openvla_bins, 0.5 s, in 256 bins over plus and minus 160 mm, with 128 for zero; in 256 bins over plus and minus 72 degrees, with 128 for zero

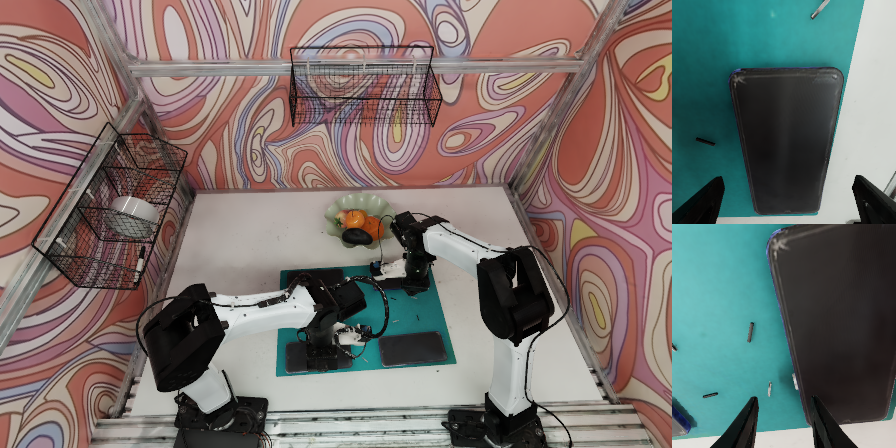R 206 173 941, 3 64 77, 14 -76 63, 38. L -34 302 831, 0 64 77, 9 77 -63, 91. Camera 888, -1 -62 -78

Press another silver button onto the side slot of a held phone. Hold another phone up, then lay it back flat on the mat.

134 138 125 126 131 130 39 128 128 128 128 128 128 246
